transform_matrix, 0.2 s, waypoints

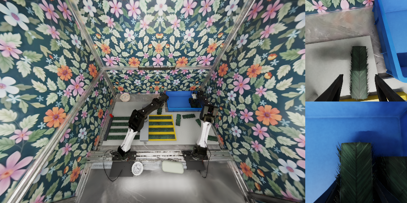R 575 -441 23, 51 1 -86, 1 -100 -1, 49. L 471 -24 118, 59 -7 -81, -14 -99 -1, 58. Camera -119 63 898, 63 0 -77, -1 -100 0
right matrix: 0.860 0.007 0.511 0.575 0.002 -1.000 0.011 -0.441 0.511 -0.008 -0.860 0.023; gripper: 0.049
left matrix: 0.798 -0.138 0.586 0.471 -0.119 -0.990 -0.071 -0.024 0.590 -0.013 -0.807 0.118; gripper: 0.058

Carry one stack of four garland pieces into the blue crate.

right matrix: 0.863 -0.001 0.504 0.574 -0.005 -1.000 0.006 -0.442 0.504 -0.008 -0.863 0.018; gripper: 0.053
left matrix: 0.793 -0.138 0.593 0.478 -0.118 -0.990 -0.073 -0.019 0.597 -0.012 -0.802 0.141
